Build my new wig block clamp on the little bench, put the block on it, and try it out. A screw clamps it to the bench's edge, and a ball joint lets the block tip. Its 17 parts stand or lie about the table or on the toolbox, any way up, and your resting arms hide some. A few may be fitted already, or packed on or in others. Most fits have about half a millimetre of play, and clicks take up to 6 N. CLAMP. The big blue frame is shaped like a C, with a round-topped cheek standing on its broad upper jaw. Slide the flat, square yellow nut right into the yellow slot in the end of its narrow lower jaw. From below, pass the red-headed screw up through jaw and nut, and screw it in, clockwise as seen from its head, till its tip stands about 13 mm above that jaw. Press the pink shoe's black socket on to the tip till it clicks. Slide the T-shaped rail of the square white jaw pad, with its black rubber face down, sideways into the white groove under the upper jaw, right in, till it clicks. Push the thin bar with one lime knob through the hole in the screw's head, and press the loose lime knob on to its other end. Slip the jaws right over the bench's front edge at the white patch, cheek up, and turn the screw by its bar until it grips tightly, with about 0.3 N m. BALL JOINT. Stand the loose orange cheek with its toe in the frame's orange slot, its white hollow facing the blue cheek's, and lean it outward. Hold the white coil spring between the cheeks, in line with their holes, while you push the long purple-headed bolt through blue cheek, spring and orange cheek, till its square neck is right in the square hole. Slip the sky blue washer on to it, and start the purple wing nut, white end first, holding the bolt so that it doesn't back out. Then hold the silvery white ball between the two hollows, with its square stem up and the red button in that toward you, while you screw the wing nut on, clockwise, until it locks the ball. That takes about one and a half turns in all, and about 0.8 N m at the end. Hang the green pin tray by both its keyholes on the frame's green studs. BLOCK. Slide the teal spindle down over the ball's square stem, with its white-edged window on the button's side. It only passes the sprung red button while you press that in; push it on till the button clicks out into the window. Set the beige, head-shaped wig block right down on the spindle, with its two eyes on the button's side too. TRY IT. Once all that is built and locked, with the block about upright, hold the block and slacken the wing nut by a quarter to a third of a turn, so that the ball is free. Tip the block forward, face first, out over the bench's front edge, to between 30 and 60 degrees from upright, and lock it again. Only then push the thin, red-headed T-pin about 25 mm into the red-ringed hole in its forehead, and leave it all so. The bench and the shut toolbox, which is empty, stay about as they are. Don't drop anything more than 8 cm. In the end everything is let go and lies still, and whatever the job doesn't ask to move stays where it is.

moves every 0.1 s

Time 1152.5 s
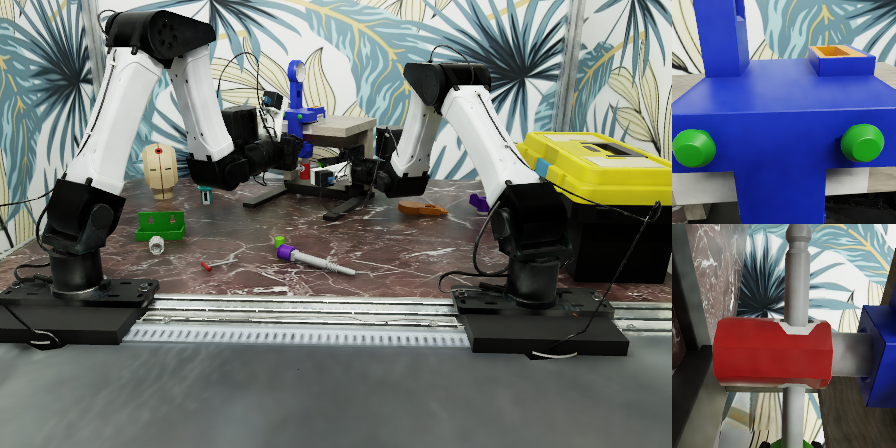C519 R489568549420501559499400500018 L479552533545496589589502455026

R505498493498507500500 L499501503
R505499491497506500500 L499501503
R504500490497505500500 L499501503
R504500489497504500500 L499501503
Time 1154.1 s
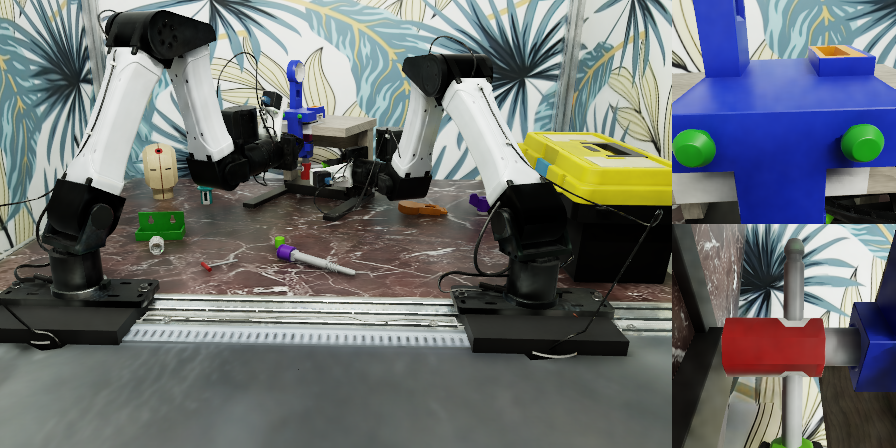C519 R492568546426502567499400502018 L479552533545496589589501455026

R497500498 L498501503
R497500498 L499501503
R497500498 L499501503
R498500499 L498501503
R498500499 L498501503
R498500499 L499501503
R498500499 L499501503
R498500499 L498501503
R498500499 L499501503
R498500499 L498501503
R498500499 L499501503
L498501503
R499502501498498498500 L498501503
R501505503496498497500 L499501503
R500504504496497496500 L499501503
R500504504497497495500 L498501503
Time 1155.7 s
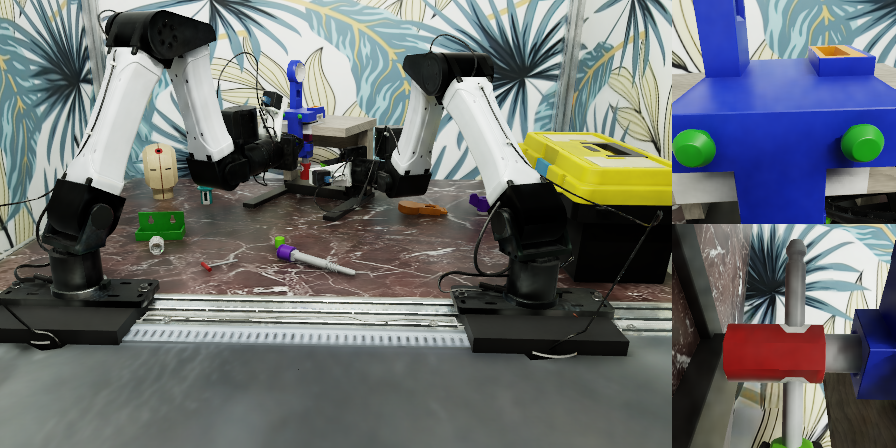C519 R491568545425505565498400505018 L479552533545496589589501455026

R501503506498496496500 L499501503
R501502508499495496500 L499501503
R502502511500495497500 L499501503
R503502513500495498500 L499501503
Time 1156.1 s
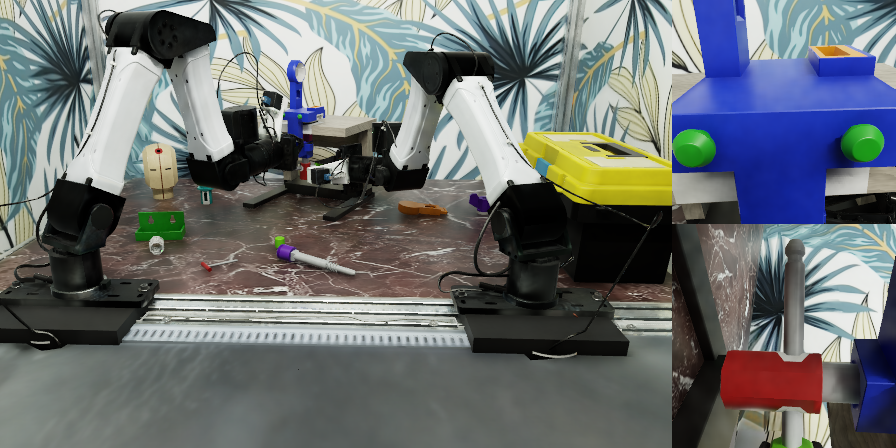C519 R488568545419508559495400507017 L479552533545496589589501455026

R506502516501497498500 L499501503
R507503519502498499500 L499501503
R506502520503499499500 L499501503
R506501521504500500500 L499501503
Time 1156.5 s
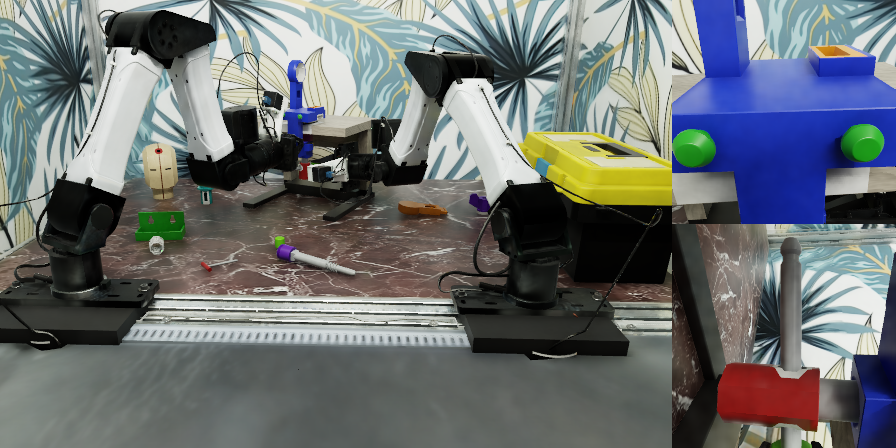C519 R486568545414510551494401509017 L479552533544496590590503456026

R505501521504501500500 L499501503
R504501521504502500500 L499501502498500497490
R506501520504504499500 L500501502498501497490
R506501519504504499500 L501501502498501497490
